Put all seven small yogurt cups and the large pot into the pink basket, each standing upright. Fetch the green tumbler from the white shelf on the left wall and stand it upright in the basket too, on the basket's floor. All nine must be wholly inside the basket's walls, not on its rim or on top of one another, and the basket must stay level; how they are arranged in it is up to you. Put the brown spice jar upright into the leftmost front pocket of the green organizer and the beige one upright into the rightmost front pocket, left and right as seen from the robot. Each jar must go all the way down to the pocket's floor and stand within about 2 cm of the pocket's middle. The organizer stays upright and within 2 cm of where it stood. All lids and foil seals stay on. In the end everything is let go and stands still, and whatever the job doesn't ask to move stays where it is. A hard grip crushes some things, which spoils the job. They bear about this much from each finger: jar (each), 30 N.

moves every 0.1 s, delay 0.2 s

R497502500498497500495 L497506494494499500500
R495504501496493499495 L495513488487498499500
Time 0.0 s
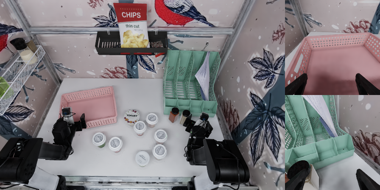C551 R577690366540520590591504459086 L401694371493529595600500508085

R491506501494488499493 L490495485488495499500
R488506500492485498493 L485475484491493498500
R485505498490477498493 L479452483493491498500
R482506496488471498493 L474443481492488498500
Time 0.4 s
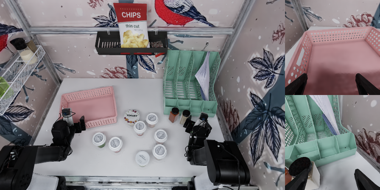C551 R575691366534523591593503464078 L400694368492537593600501509085

R483498495488465497493 L472442476489487497500
R479491496489459496493 L472448471485487496500
R477483498492455496500 L471452468483487496500
R474482496493452496500 L472452467484487496500
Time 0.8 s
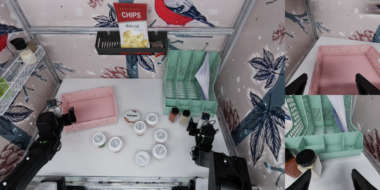C551 R575690365515530594599498485068 L393668364483534593598498519085

R473486494492452496500 L474449466485487496500
R473486493492453497500 L475446466486488495500
R474488494492456497500 L475444468487488495500
R476492493490458498500 L474446470487489495500
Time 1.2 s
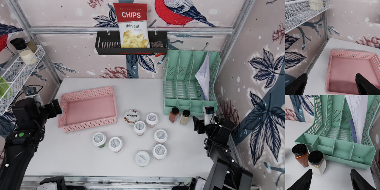C551 R574682366481535592597491523065 L384645358473541587595498531085

R476496493489459498500 L470450477489490495500
R476498493488459498500 L464451483491491495500
R473502490487459498500 L458461492494492496500
R471504487486459498500 L455469499496494498500
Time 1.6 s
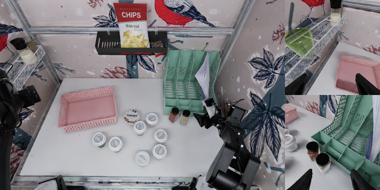C551 R572677370452544576580487558065 L372621351461546580589497546085

R469505483485459500500 L460483504498495499500
R469503481484460502500 L465488508500497500500
R476506487487469502500 L477499510501499501500
R481509493490476501500 L483505511
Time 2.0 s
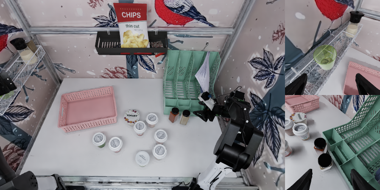C551 R569678374433555549552488585065 L355611352452549573583497556085

R484514496493486501500 L492508508502501502500
R486519500495494502500 L495509506501501501500
R488517494494498503500 L498502503
R490514491493499504500 L500492501503501502500
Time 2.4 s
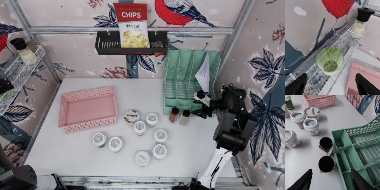C551 R565682377425559531531490595065 L350616354452552571582496558085

R492509491493499504500 L500489500503501503500
R493505492493499504500 L500490500503501503500
R493505492493499504500 L500490500503501503500
R493505492493500504500 L500490500503501503500
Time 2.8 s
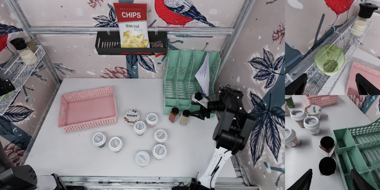C551 R564684376425559530530491595065 L349618355452552571582496558085

R493504492493500504500 L500491499503501502500
R493504492494499503500 L501492499
R494503493494500503500 L501494498
R495502494495500503500 L502495498
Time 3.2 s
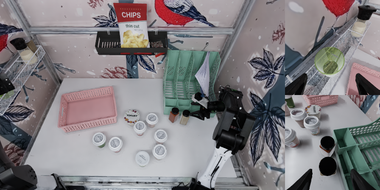C551 R564685376425559529530491595065 L349617355452551572582497557085

R497501495496500502500 L501497499
R498500497497500502500
hold
hold
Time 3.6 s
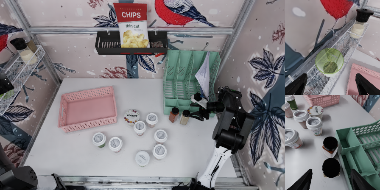C551 R562686375423559526529496596065 L350615355452549573582497557085

R500498501
R500498502
R501498502
R501498502
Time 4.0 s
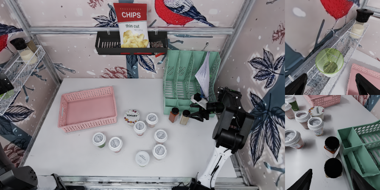C551 R562686374423558525529498596065 L349615355452549573582497557085

R501498502
R500498502
R500498502
R501498502
R500498502
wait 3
R498508505502501499500 L495500505501500501500
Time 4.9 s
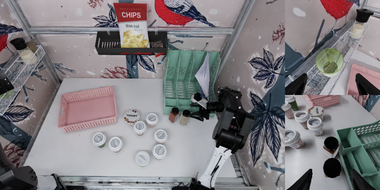C551 R562686375423558525529497596065 L349615355452549573582497557085

R497516510504501498500 L491501510502501502500
R494525509503501499500 L484507517
R492529506 L479514523
R494526501500501501500 L480521523499500500500
R495520499499501501500 L483522521498500499500
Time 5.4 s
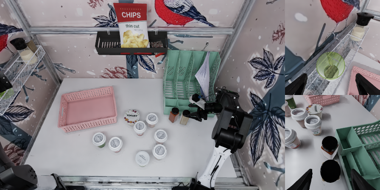C551 R561690376423559526529496596065 L347615357451547574582497557085

R498511500 L489517514
R499506500 L493512510499500499500
R499504500 L496509506
R499504499 L497508504
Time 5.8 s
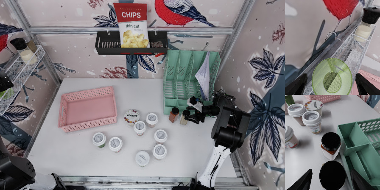C551 R559695376423559526529497596065 L342620362451548573582497557085

R499504499 L498507503
R498504499 L499506503
R499503499 L499507503
L499507503
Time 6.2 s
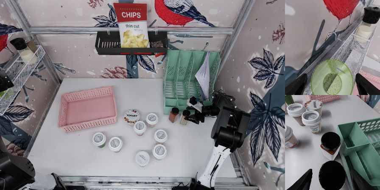C551 R559695376423558526530497595065 L342621363451548573582497557085

L499507502
L499506502
L500503501
hold
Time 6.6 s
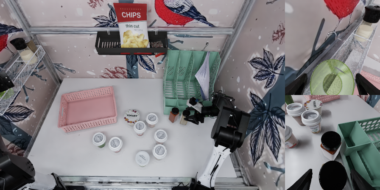C551 R559696376423558526530497595065 L341622363452549573582497557085

hold
hold
R500499500500500500495 L500500500500500500495
R500499500500500500495 L500500500500500500495
R500499500500500500493 L500500500500500500493
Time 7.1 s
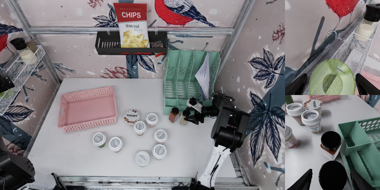C551 R559696375423558526530497595064 L341622363452549572582497557084

R500499500500500500493 L500500500500500500493
R500499500500500500493 L500500500500500500493
R500499500500500500493 L500500500500500500493
R500499500500500500493 L500500500500500500493
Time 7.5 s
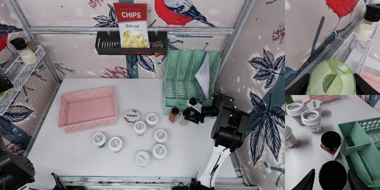C551 R559696375423558526530497595055 L341622363452549572582497557075

R500499500500500500493 L500500499500500500493
R500499500500500500493 L500500499500500500495
R500499500500500500493 L500500499500500500495
R500499500500500500493 L500500499499500500506
